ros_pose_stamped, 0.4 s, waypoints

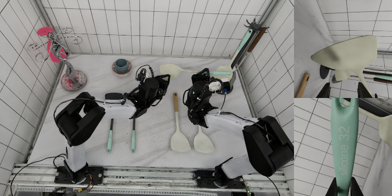R 403 -235 251, 90 -43 1, -16 -35 -92, 13. L 404 -68 188, 82 -54 -21, 16 -13 98, 35. Camera -126 30 850, 54 -1 -84, 2 -100 2
right_pose: {position: {x: 0.4028, y: -0.2352, z: 0.2511}, orientation: {x: -0.484, y: 0.509, z: -0.666, w: 0.252}}
right_gripper: {position: 0.0133}
left_pose: {position: {x: 0.4035, y: -0.0675, z: 0.1875}, orientation: {x: 0.688, y: 0.361, z: 0.303, w: 0.551}}
left_gripper: {position: 0.0349}

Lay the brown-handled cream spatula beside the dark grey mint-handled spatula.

right_pose: {position: {x: 0.4073, y: -0.2144, z: 0.2369}, orientation: {x: -0.419, y: 0.570, z: -0.642, w: 0.293}}
right_gripper: {position: 0.0000}
left_pose: {position: {x: 0.4199, y: -0.0940, z: 0.2178}, orientation: {x: 0.605, y: 0.387, z: 0.312, w: 0.622}}
left_gripper: {position: 0.0359}
